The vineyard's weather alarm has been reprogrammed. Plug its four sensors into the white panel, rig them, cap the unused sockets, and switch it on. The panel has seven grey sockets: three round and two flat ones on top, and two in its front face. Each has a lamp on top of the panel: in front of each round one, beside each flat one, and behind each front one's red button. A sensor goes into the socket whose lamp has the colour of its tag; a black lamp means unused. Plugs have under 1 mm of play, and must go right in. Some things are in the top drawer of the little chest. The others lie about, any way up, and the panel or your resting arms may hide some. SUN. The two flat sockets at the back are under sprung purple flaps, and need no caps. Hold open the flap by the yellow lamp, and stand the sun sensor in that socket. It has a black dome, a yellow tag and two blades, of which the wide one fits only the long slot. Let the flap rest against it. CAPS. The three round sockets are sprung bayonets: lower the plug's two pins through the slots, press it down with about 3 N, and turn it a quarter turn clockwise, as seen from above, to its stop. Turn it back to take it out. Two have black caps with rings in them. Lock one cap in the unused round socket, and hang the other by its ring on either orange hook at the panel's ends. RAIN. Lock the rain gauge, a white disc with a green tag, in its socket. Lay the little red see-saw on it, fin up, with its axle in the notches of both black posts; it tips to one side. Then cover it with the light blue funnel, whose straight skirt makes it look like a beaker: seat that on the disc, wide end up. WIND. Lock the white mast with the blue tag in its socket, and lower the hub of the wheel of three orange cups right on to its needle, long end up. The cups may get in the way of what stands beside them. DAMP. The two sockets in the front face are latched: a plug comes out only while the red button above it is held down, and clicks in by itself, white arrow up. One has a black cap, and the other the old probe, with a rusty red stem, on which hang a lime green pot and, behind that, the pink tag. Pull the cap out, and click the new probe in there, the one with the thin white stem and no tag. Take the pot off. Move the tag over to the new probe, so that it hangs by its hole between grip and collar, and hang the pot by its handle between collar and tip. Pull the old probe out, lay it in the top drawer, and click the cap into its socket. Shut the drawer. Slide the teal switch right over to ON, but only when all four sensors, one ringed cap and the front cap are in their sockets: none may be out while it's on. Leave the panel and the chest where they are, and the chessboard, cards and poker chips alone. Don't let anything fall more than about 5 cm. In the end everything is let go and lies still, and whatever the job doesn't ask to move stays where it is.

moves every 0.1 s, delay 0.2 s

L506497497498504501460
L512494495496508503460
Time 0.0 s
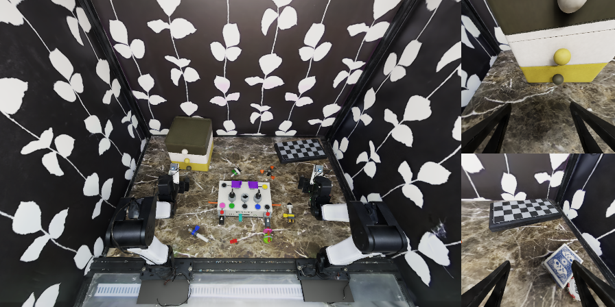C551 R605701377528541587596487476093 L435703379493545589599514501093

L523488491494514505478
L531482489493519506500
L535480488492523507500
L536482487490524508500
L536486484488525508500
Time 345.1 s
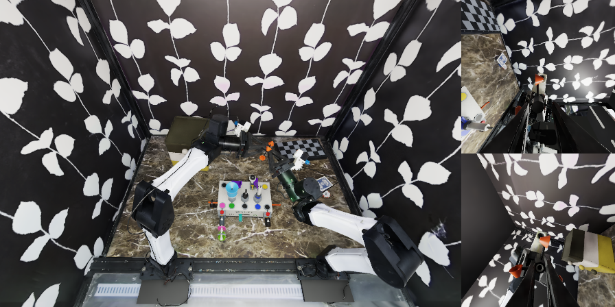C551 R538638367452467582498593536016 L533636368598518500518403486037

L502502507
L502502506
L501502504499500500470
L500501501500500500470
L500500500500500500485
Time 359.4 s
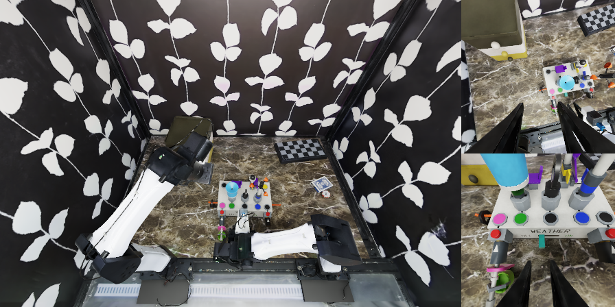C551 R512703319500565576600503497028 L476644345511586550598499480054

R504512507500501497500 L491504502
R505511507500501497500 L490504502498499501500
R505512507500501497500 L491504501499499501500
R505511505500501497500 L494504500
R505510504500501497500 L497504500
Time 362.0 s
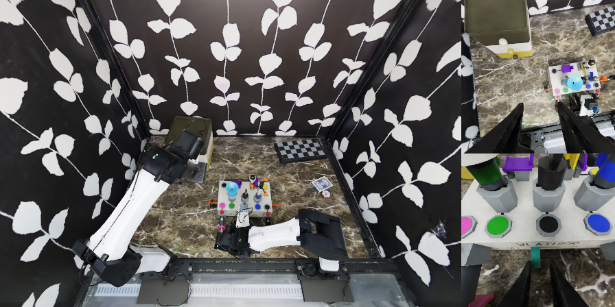C551 R515713328506564576600499494028 L470646346509587549599500483054

R514498501
R515496501
R514496500
R513496500
R515496500
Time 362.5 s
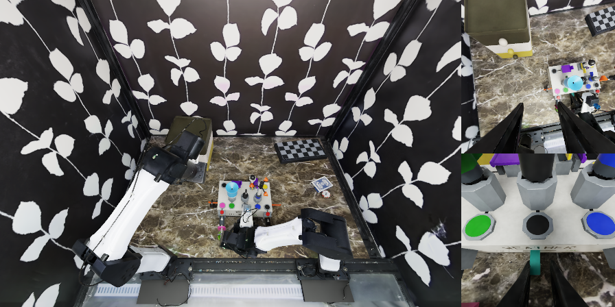C551 R518716329502564577600502496028 L470646346509587549599500483054

R514496500
R513496500498500497500
R513496500498500497500
R515496500499500497500
R514496500499500497500
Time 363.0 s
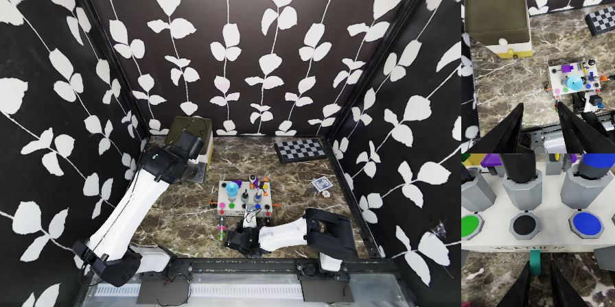C551 R521716329502564577600502496028 L470646346509587549599500483054

R512496501499499497500
R508496501
R508496501
R507496501
R507496501
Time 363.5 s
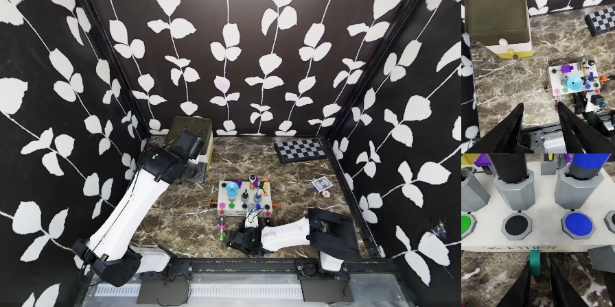C551 R523716329502564576600502496028 L470645346509587549599499483054

R506496501
R505496501
R505496501
R504496501
R505496501
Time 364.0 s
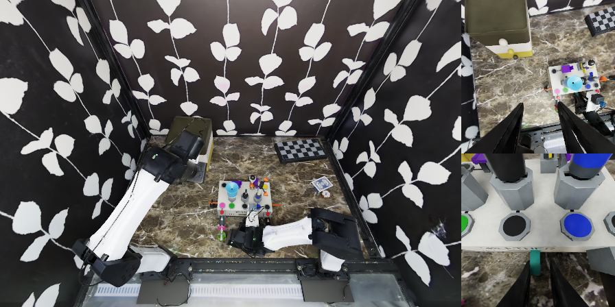C551 R524716328501566575600501497028 L470645346509587549599499483054

R505496501
R501496500502501497500
R498497499502501496500
R495488490502501497500
R493481481502501499500
R497472472
R502465466
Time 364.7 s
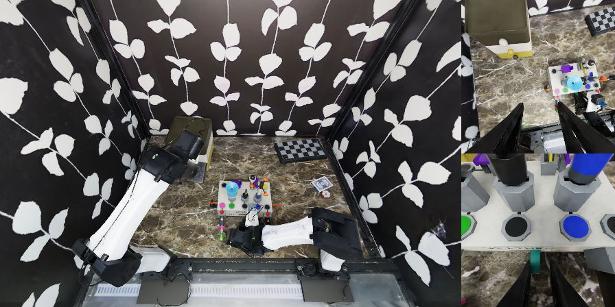C551 R524714328503567575600499496028 L470645346509587549599499483054

R514458468502501502527
R522454471502502505527
R524463481501502505515
R521475489501502505500
R516489495501502503500
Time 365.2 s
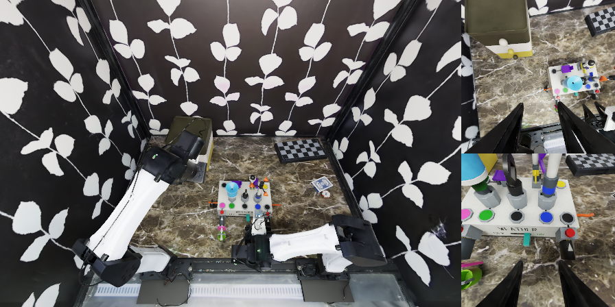C551 R530700316504565576600496498054 L470645346509587549599499483054

R510495495
R503496495500500503500
R499495495500499505500
R498495495501499506500
R497496495501499506500
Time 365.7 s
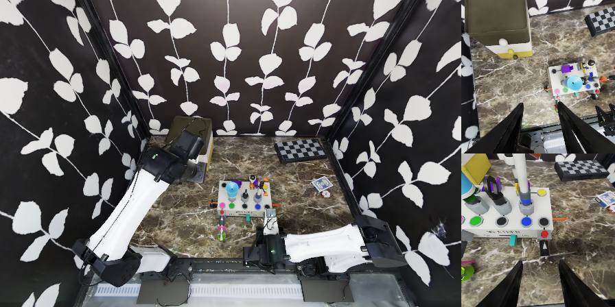C551 R539695315507565576600494495054 L470645346509587549599499483054

R496496495500499505500
R495496496500499505500
R493497496500499506500
R491498496500499506500
R489500496500499506500
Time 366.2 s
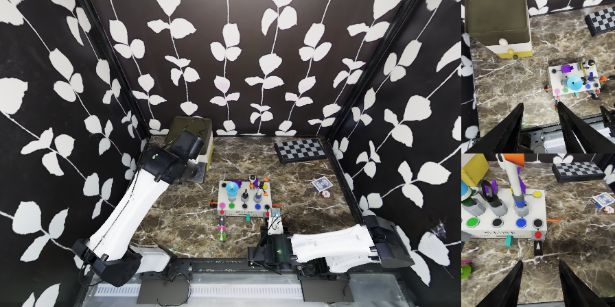C551 R543693315507565576600494495054 L470645346509587549599499483054

R488500496500499505500
R487500496500499505500
R487500496500499506500
R488500497500500506500
R489500498500500505500
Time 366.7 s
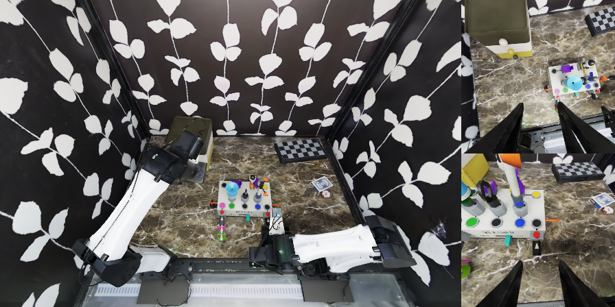C551 R543693315507565576600494496054 L470645346509587549599499483054

R491500499500500504500
R493500500
R495499500
R497499500
hold
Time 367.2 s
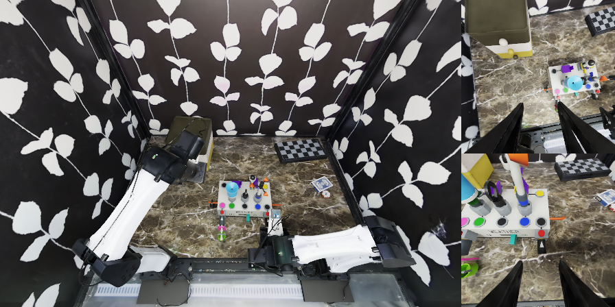C551 R541693314504565576600499496054 L470645346509587549599499483054

hold
hold
hold
hold
hold
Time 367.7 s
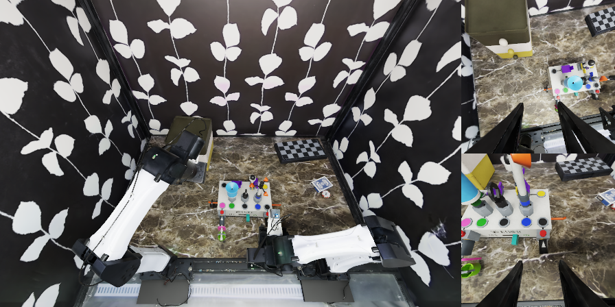C551 R540693314503565576600500496054 L470645346509587549599499483054

hold
hold
hold
hold
hold
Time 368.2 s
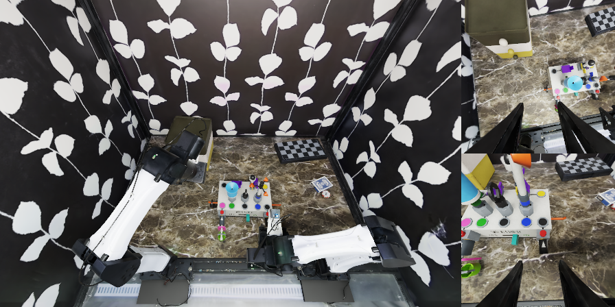C551 R540693314503565576600500496054 L470645346509587549599499483054

hold
hold
hold
hold
hold
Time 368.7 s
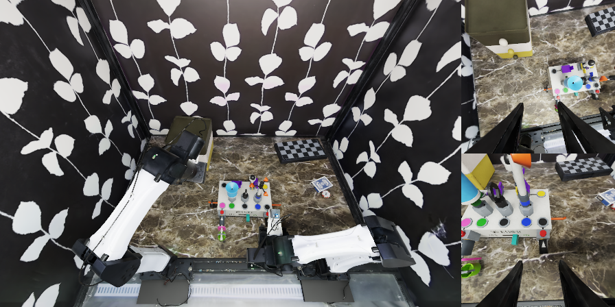C551 R540693314503565576600500496054 L470645346509587549599499483054

done
